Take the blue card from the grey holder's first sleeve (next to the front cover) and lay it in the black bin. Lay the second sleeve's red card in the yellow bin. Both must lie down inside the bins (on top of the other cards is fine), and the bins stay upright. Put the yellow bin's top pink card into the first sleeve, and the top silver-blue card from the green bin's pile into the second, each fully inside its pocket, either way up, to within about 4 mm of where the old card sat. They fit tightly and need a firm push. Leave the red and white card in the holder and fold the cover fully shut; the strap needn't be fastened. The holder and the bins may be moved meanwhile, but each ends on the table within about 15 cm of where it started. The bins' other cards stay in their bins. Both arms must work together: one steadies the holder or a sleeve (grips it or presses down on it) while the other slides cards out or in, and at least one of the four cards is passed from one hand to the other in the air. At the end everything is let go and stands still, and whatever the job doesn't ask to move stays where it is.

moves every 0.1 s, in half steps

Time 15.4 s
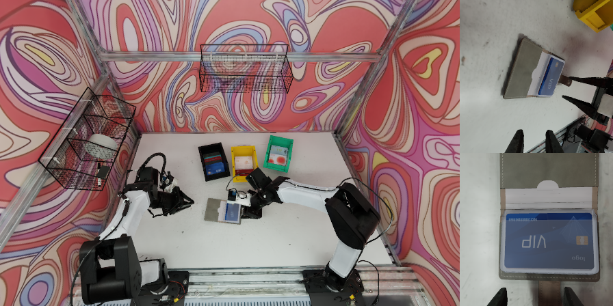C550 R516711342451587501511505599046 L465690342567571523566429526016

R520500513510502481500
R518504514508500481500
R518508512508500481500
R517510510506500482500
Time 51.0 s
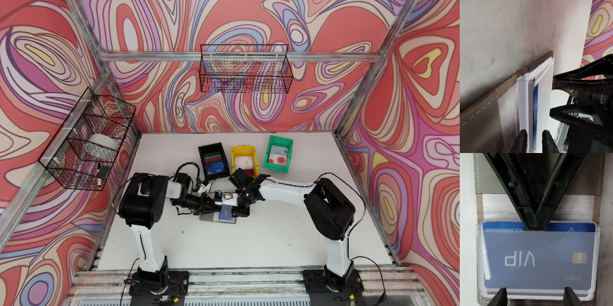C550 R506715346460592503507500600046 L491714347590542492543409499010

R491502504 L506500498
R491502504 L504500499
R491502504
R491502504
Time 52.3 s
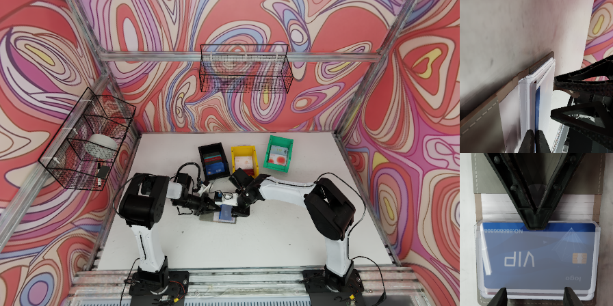C550 R506715346461592502507500600046 L492715347590543492543410499000

R491504504
R491504504
R491502504
R491502504
R491502504
R491502504
R491504504
R491504504
R491504504
R491502504
R491502504
R491502504
R499490502502502506500
R507478502501502510500
R517480502501500512500
R524482496502500514500
R526482497502500514500
R511474503503498520500
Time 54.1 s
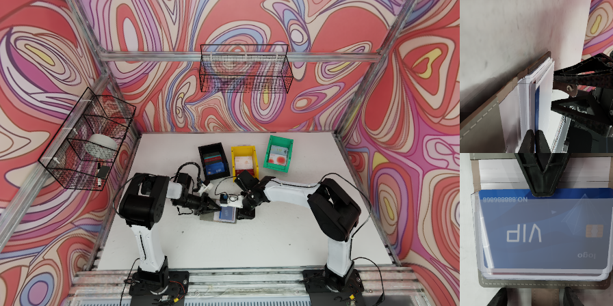C550 R512718344461592501509503600046 L492714348590542492542409498000

R494464508507496521500
R490470509507496521500 L498504499
R490474509507498519500
R494478510507498519500 L498502499
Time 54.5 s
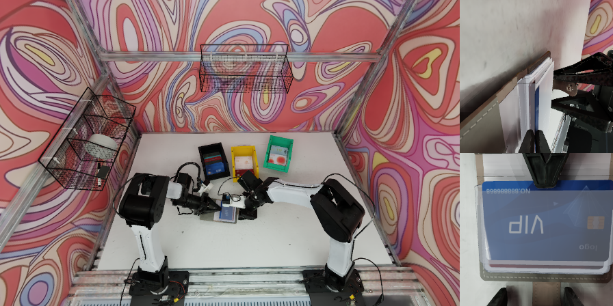C550 R513718344458591501508502600046 L492714348590542492542409498000

R496482509506498517500 L498502499
R496482509506500515462 L498504499
R496482509505500513462 L498502499
R495480503503500512480
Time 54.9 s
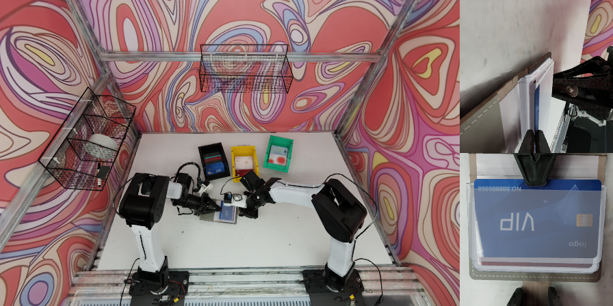C550 R513718345456590503508501600022 L492714347590542491542409499000

R492480500503498510488
R492480500503498510488
R492480500503498510488
R492482500503498510490
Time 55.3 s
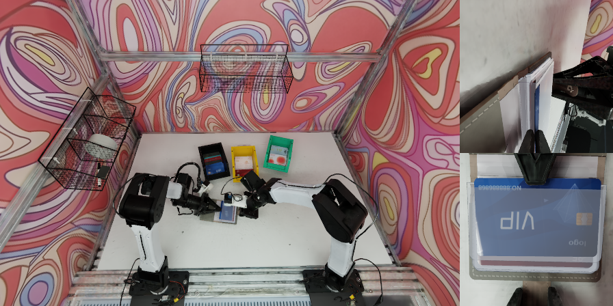C550 R514718345455589503508501600022 L492714347590542491542409499000

R492482500503498510490
R490482503502498508490
R488482503502498508490
R487484505504498507490
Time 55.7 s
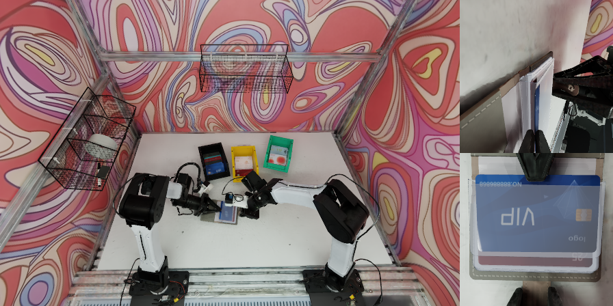C550 R514717344455589502508502600022 L492714347590542491542409499000

R487484505503498505490
R487486505503498505490
R489486505503498505490
R489486507503500505490
R489486507503500505490
R489486507
R489488507
R491488506
R491490506 L501504502
R491490506
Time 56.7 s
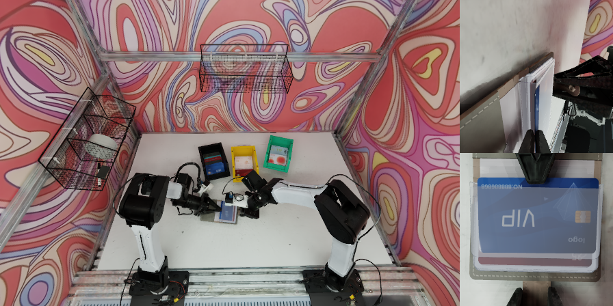C550 R514717344454589503508501600022 L492714347591541491541409499000

R491490506 L499504502
R491492506 L499504502
R493492506 L499504502
R493492506
R493492506 L498504501
R493494506 L498504501
R493494506
R493494504
R493494504
R493494504
R495494503
R497496503 L489504499
R501498502 L482502501
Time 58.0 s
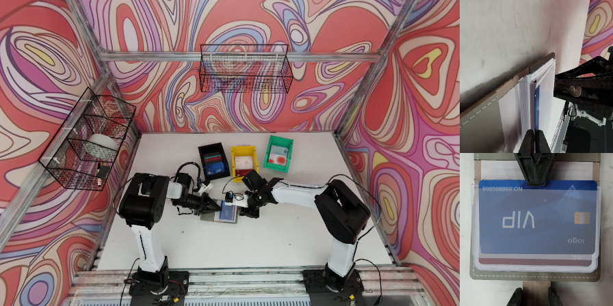C550 R514716345453588503509501600022 L492714348591541492541409498000

L481502499
R506502498 L480504495
R513506493 L477508491
R516510490 L477510490494502502500
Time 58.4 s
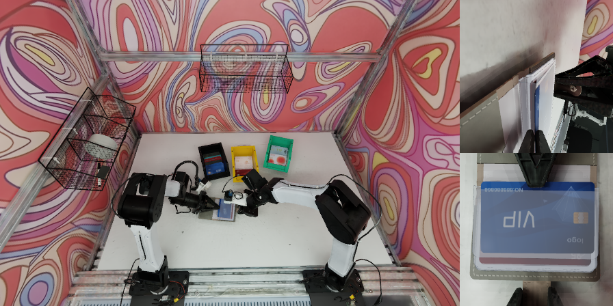C550 R512715346450586505508499600022 L490712349591541492541409496000

R520514489495498495490 L479512489495502503500
R527520485494498491490 L482516488495502503500
R533524483493500489490 L486518487493502504500
R535526483493500487490 L489520488495502503500
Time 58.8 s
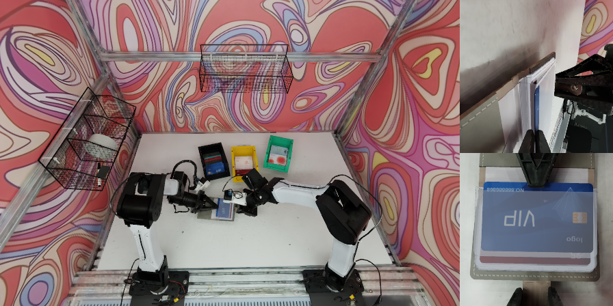C550 R511714346448585505508499600022 L489712349591540492540408496000

R535526485495500487490 L491520488495500503500
R535528485493500487490 L491518488495500503500
R535530485493500487490 L491518488495500503500
R535530483493500487490 L493516487495500503500
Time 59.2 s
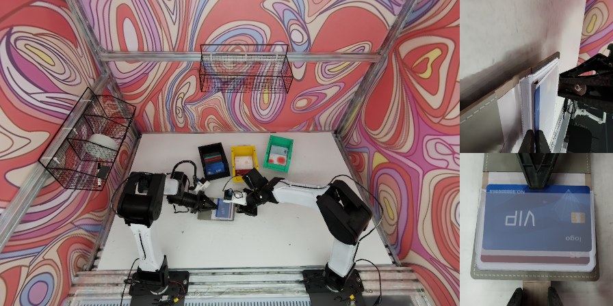C550 R511713346447585505507498600022 L488712349591540492540408496000

R537530484494502485490 L493514489495500503500
R537530484494502485490 L496510491495500503500
R536528487494504485490 L496508493
R532528490494504485490 L497506495
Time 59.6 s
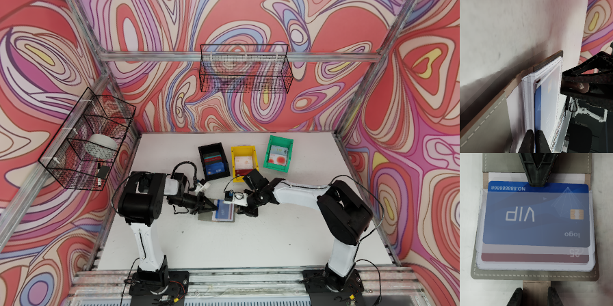C550 R512714345447585504506499600022 L488713348591541490541409496001

R529524491495504487490 L497504497
R527522491495504487490 L498502499
R523520494495504489490
R517516495496504491490 L500496500
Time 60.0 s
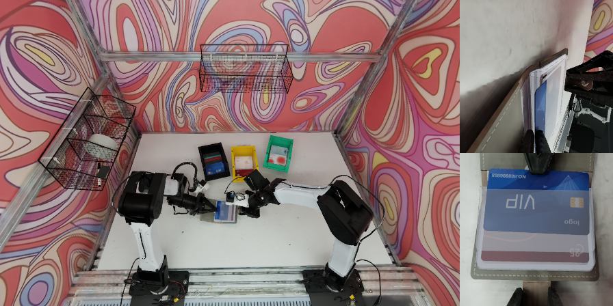C550 R514715345449586503506499600022 L487715347590543490543410497001

R514514496496504493490 L501494502
R509512496496504493490 L502494501
R507512496497504495490 L502494499
R505510497 L502494499
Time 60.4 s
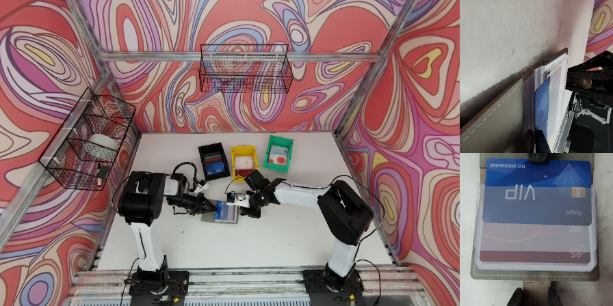C550 R515716345451587503507500600022 L487715347589544490544410497000

R501508498 L502494499
R498504499 L504492499
R492500500 L506492498
R490500501 L506492498
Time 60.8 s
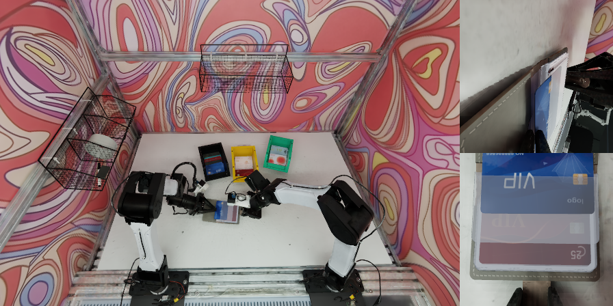C550 R516716344453588503508501600022 L487715347589544491544410499000

R492500500 L506492500
R490500503 L506492498
R492500502 L506492498
R492500502 L504492499
R494500502 L494492500
R496500501 L482490503
R500500500 L470490506
R502502501 L463490508
R507504502 L471492508
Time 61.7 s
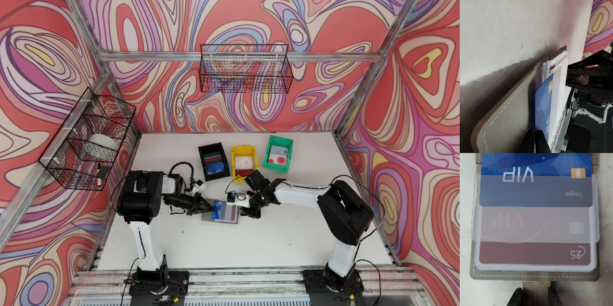C550 R515716344451587503508501600022 L484714347590542490542409499000

R512506499 L470494506
R516508500 L473494507
R518508499 L471494509
R519508501 L475496508
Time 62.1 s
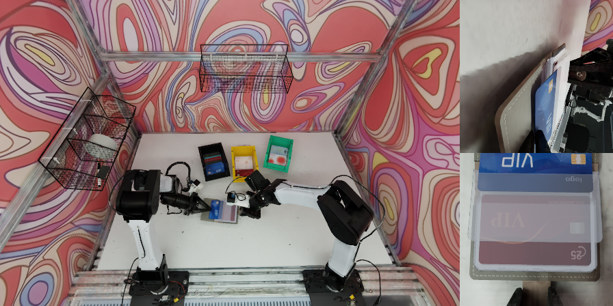C550 R515716344450587502508502600022 L481714347591541490541409500000

R519506501 L475496508
R515502500 L477496508
R511500501 L476496510505502503500
R511500501 L474496511505502503500
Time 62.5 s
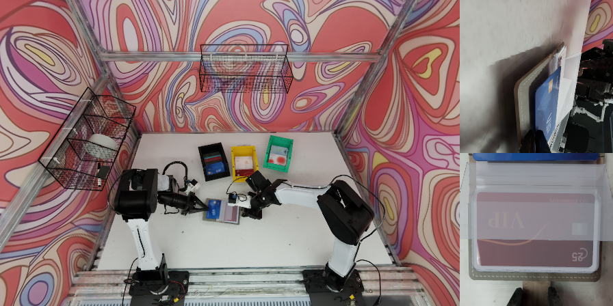C550 R517717344452588502509503600022 L478713348591541491542409500000

R505498503 L482496509
R497492505504496501490 L488498503
R497492505 L494500500
R497492503 L494500502
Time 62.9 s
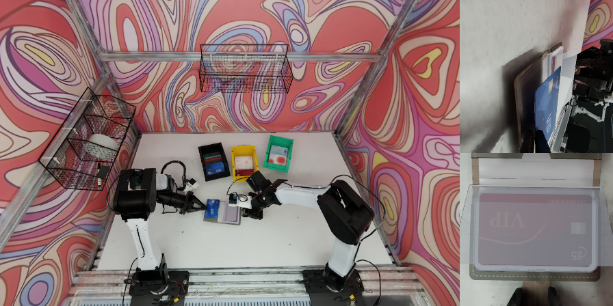C550 R517718344453588502508502600022 L477713348591541491541409499000

R497492503 L495502503
R497492503 L495502503
R497492503 L495502503
R495492503 L497500503
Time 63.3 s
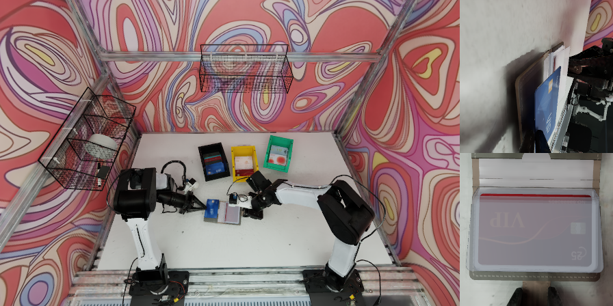C550 R518717344453588502507502600022 L476713348590542491542409498000

R495494503
R495494503
R495494503
R495494503
R495496503
R495496503
R495496503
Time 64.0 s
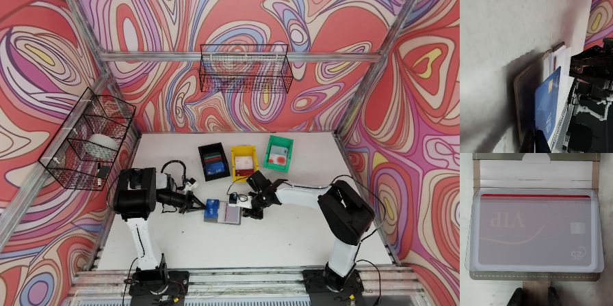C550 R518717344453588502507501600022 L476713348590542490542409498000

R497496503
R496498501
hold
hold
R498496501501500502526 L500470508
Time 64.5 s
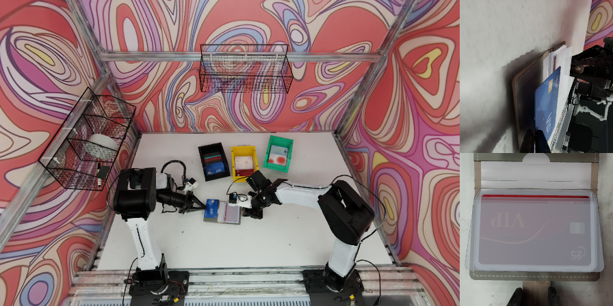C550 R517717344453588502507501600025 L476713349590542490542409498000

R498492501501500502526 L500442515
R498492501501500502518 L500426516
R498494501 L503416528500492508500
L504412538500484515500
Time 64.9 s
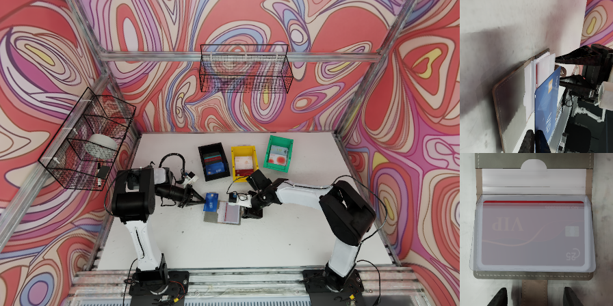C550 R517716345452588503507500600046 L475705353590544492544410498000

L505418544499480519500
R501502498 L508426556496476524500
R501502496 L511436565495472528500
R501502496 L509450560494474526500
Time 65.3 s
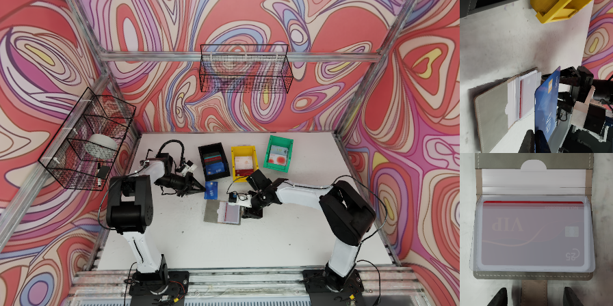C550 R517716345452588503507500600046 L476694361584554500553416505000

R521468494 L508444577497468530500
R539432492 L506438594498462533500
R541420508501498496493 L507440606502466531500
R533426522504496491493 L507450608505472526500
